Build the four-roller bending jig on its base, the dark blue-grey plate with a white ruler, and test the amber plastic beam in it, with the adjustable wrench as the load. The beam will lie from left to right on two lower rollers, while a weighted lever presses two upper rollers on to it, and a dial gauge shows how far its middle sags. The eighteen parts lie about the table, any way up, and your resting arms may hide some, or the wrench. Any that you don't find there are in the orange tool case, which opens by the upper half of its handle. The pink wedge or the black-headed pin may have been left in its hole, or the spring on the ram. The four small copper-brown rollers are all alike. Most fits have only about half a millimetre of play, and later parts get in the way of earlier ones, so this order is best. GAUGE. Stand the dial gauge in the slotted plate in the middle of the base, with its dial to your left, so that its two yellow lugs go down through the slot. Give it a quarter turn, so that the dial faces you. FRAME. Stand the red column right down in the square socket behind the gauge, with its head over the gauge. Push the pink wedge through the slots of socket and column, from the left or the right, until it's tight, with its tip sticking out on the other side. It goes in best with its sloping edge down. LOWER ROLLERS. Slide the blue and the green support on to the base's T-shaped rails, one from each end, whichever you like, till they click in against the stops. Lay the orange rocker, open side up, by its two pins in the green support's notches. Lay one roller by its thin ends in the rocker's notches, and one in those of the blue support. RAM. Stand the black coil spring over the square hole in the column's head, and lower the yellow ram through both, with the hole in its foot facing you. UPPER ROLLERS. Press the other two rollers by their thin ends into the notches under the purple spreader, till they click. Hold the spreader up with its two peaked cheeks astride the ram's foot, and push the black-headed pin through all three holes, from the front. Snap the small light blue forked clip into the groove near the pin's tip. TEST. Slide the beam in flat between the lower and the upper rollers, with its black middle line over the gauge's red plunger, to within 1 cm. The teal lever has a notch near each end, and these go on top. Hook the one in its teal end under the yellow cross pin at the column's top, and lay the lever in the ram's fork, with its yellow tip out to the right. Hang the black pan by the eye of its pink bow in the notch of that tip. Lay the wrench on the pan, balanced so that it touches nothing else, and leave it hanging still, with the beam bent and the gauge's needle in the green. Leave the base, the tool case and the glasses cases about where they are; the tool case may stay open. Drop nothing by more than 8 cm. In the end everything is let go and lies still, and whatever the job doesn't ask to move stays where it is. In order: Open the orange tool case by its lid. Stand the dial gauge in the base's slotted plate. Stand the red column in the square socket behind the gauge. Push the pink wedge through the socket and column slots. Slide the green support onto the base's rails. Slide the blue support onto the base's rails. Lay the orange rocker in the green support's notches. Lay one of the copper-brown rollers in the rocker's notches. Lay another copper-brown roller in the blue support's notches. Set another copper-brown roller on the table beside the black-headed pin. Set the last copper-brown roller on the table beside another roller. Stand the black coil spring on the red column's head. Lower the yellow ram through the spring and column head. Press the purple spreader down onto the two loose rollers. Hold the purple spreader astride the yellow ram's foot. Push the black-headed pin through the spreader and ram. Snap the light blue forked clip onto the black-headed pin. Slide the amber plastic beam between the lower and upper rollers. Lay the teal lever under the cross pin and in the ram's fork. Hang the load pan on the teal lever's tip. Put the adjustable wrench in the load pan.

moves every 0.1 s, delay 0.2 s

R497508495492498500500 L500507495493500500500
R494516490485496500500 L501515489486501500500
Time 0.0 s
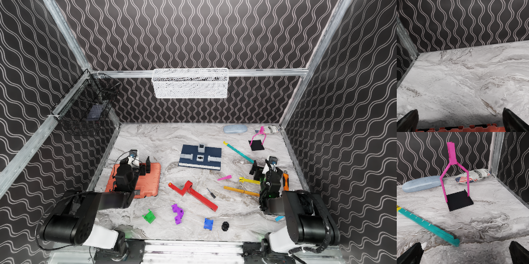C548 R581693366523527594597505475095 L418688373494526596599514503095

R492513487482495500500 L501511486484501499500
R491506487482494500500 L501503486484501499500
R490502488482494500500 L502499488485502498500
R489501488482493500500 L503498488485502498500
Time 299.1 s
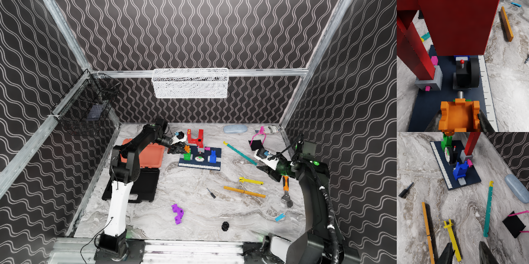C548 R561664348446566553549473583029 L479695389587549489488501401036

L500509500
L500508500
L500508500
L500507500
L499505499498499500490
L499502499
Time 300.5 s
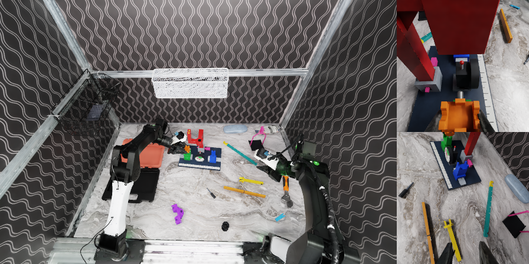C548 R561664348446566553549473583029 L480695389587548489487500401036

L500487500
L501488499501499500490
L501489499
L501490499
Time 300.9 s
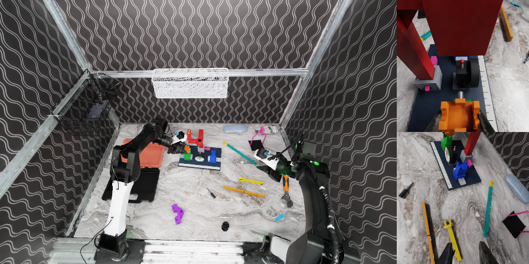C548 R561664348446566553549473583029 L479695389586549489487500401036

L501491499
L501492499
L501493499
L501494499
L501494499
L500493499
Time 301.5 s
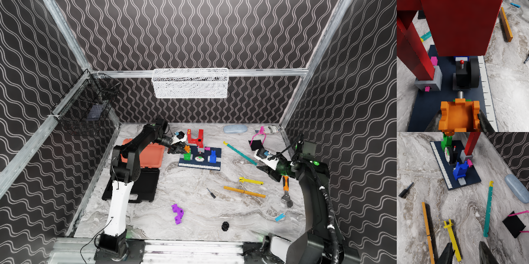C548 R561664348446566553549473583029 L480695389587548489487500401036

L500493499
L500493499
L500493499
L500493499
L500493499
L500493499
L499493500
L497493500
L498494500
L499496500500499502490
L499498500
L499499500
L499501500
L499503500
L499506500499499503490
L499509499499499503490
L499512499499499503490
L499514499499499503490
L499516499498499504490
L499519499498499504490
L498520500498499504490
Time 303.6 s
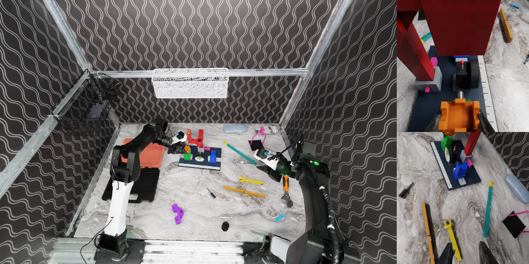C548 R561664348446566553549473583029 L480695389587548489487500401036

L498521500498499504490
L498521500498499505490
L498521500498499505490
L497521500498499505490
L497521500498499504490
L497521500498499504490
L498521500499499504490
L498521500498499504490
L498521499498499505490
L497521499498499505490
L497513497498499504490
L497505495499498503490
L496506497499498504490
L494506499500498504490
L496506500499498505490
L498506500500499505490
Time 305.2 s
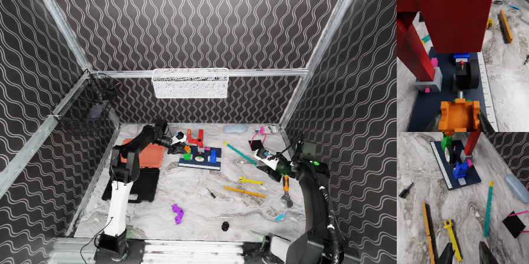C548 R561664348446566553549473583029 L480695389588547489487501401036

L502506499500499505490
L503506500501500505490
L504506499500500505490
L504506498500500505490
L501506498500500504490
L498506498499499504490
L495506499499498504490
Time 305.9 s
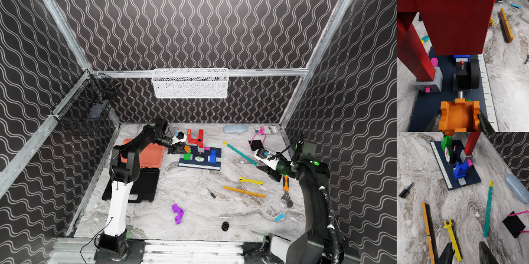C548 R561664348446566553549473583029 L480695389587547489488501401036

L493506499499498504490
L492506501499498504490
L493506501499498504490
L496506501500498504490
L499506501500499504490
L501507500500500504490
L503507500500500504490
L500508500500499504490
L498508501500499503490
L498508501500499503490
L498508501500499503490
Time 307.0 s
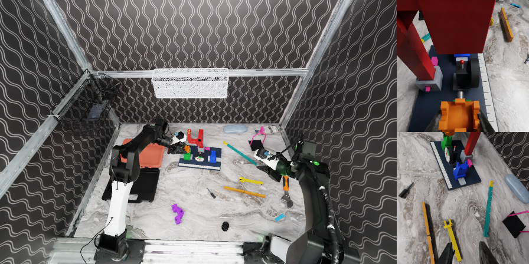C548 R561664348446566553549473583029 L480695389587548489488501401036

L498508501500499503490
L498508501500499503490
L498508500500499503490
L499508500500499503490
L499508500500499503490
L499508500500499503490
L498509501500499504490
L497511501499499504490
L497513501499499504490
L497515501499499504490
L498517501498499504490
L498518501498499504490
L498520501498499504490
L497520501498499504490
L497520501498499505490
L498520501498499505490
L498520501498499505490
L497520501498499505490
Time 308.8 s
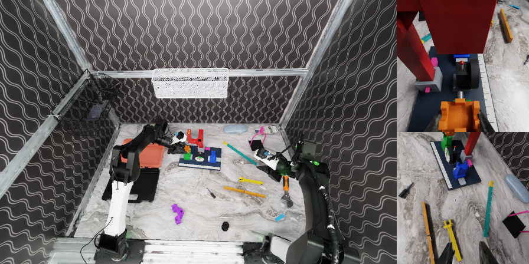C548 R561664348446566553549473583029 L480695389588547489487500401036

L497520501498499505490
L497520501498499505490
L497520501498499505490
L497520501499499505490
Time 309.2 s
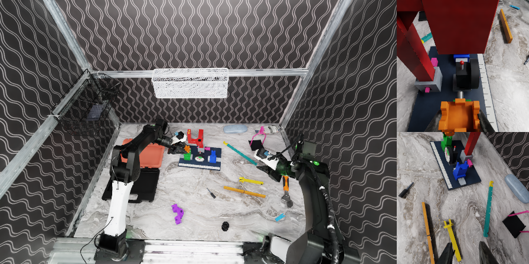C548 R561664348446566553549473583029 L480695389588547489487500401036

L497513498499499505490
L497506495499499505490
L496507497500498505490
L494507498500498505490
L496507499500498505490
L499507500500499505490
L502506500500500505490
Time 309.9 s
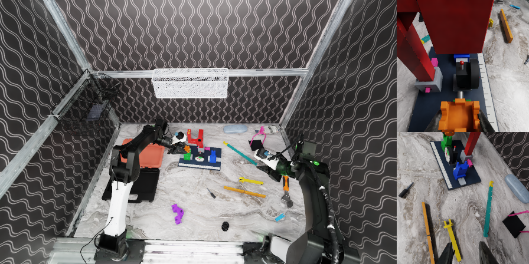C548 R561664348446566553549473583029 L480695389588547489487501401036

L504506500500500505490
L504506499500500505490
L506506498500501503490
L502507498499500503490
L498507498499499503490
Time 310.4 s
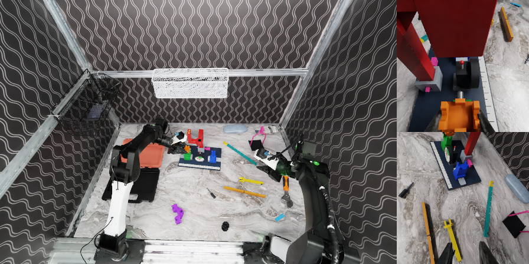C548 R561664348446566553549473583029 L480695389587549489487501401036

L495507498499498503490
L492507498498498503490
L491506500499497503490
L491507501499497504490
L495507501499498504490
L499507502500499504490
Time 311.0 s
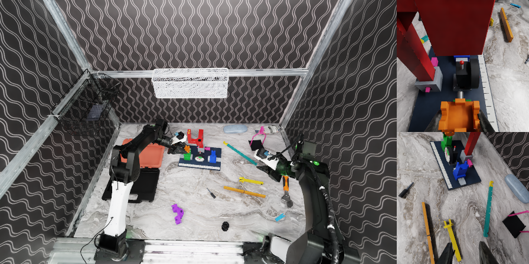C548 R561664348446566553549473583029 L479695389587547490488501401036

L499507502500499504490
L501507501500500504490
L503508500500500504490
L501508500500500503490
L497508501500499503490
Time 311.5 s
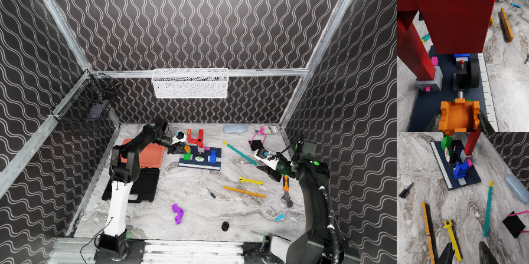C548 R561664348446566553549473583029 L479695389587548489488501401036

L497508501500499503490
L497508501500499503490
L498508500499499503490
L499508500499499503490
L499508500500499503490
L499508500500499503490
L498508500500499503490
L498508500499499503490
L498510500499499503490
L498511501500499504490
L498513501499499504490
L498515501499499504490
L498517501498499504490
L498518501498499504490
L498519501498499504490
L498520501498499504490
L498521501498499504490
L497520501498499505490
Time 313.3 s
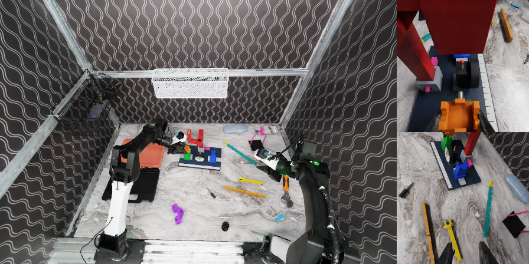C548 R561664348446566553549473583029 L480695389587548489488500401036

L497520501498499505490
L497520501498499505490
L497520501498499505490
L497520501498499505490
